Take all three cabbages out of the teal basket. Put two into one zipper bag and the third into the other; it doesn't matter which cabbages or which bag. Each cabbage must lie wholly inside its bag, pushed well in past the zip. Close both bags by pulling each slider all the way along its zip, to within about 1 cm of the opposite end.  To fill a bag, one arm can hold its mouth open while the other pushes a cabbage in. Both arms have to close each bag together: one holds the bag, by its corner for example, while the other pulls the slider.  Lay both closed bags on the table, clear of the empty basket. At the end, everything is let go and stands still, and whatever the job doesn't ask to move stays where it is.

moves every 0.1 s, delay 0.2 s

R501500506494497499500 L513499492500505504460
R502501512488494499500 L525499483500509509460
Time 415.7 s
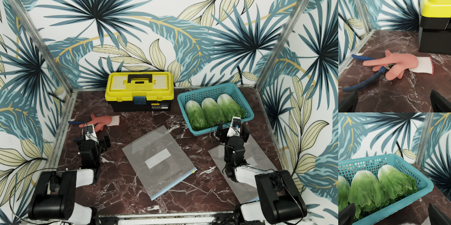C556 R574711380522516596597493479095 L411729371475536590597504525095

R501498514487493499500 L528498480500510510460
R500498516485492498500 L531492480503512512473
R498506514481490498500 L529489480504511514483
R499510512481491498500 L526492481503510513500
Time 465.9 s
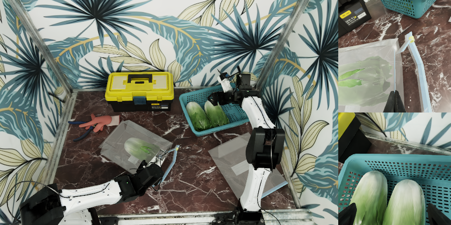C556 R559714421456571555588523542093 L489726335529562573584520450001

R517537485480504499500
R517537483480504499500
R517538481480504500500
R516537481481504500500
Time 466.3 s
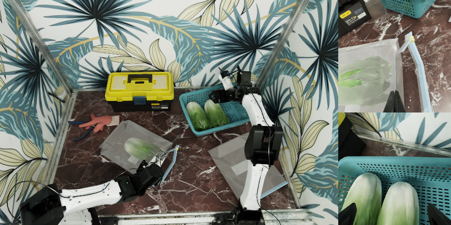C556 R561715424457572554589522540093 L489726335529562573584520450001

R516537482481504500500
R515536482481504500500
R514535480481504500500
R512535476481504500500
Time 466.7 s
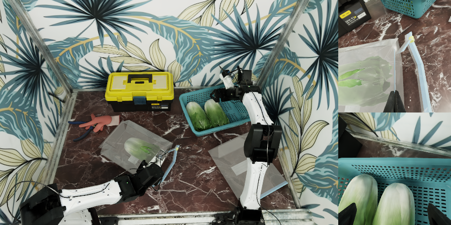C556 R563716427458573554589523539093 L489726335529562573584520450001

R511535475482503500500
R511534475482503500500
R511534475482503500500
R511534475482503500500
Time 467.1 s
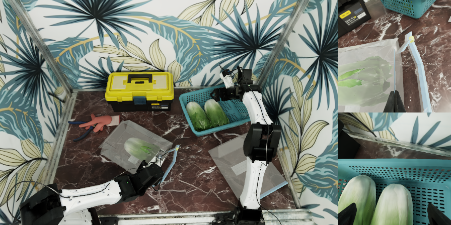C556 R563716427459574553590522538093 L489726335529562573584520450001

R509531476483503501500
R505524479486502501500
R500516482489500501500
R497511486492500501500
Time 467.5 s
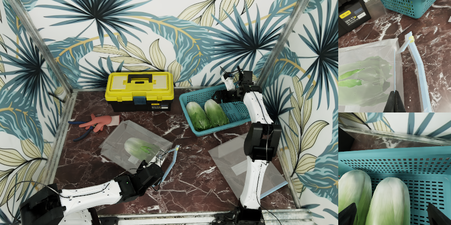C556 R566721425460578549591525534093 L489725335529562573584520450001

R497508490494500501500
R498505494497500500500
R498504496
R498502498
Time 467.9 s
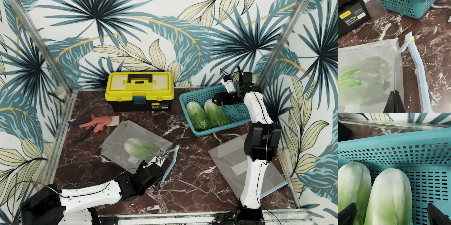C556 R566724422460581543591527532093 L489725335529561573584520450001

R499498501
R499495502
R500495503
R500495503
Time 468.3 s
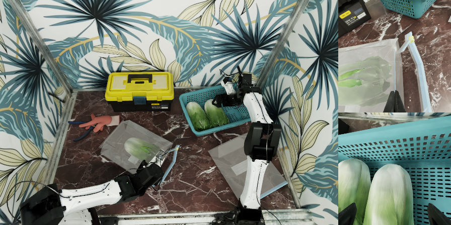C556 R566726421461582541591528531093 L489725335529561573584520450001

R500495503
R500495502
R500495503
R500495502
R500495502
R500496501
R500496501
R500496501
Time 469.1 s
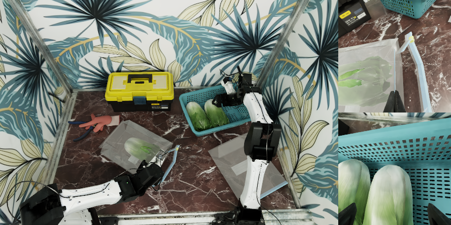C556 R567726421461582542591527532093 L489725335529561573584520450001

R499501498501503500500
R498507496501505500500
R496512493500507500500
R495510494501509500500
R492510497502508500500
R491512498503507500500
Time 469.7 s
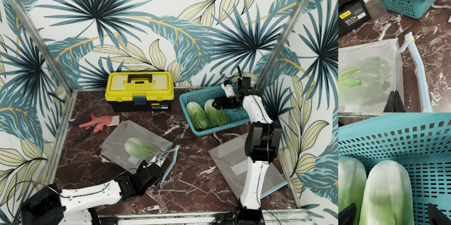C556 R567731419463583542593528525093 L489725335529561573584520450001

R492514500504505500500
R493516501503503500500
R493514501503502500500
R493513501504501500500
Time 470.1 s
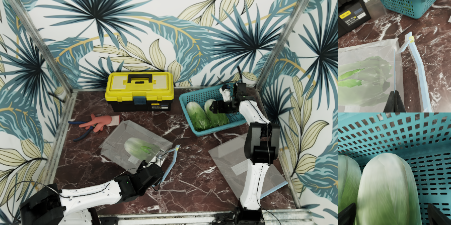C556 R565737417466583544594528520093 L489725335529561573584520450001

R493511499
R495510494
R498508491
R498505491
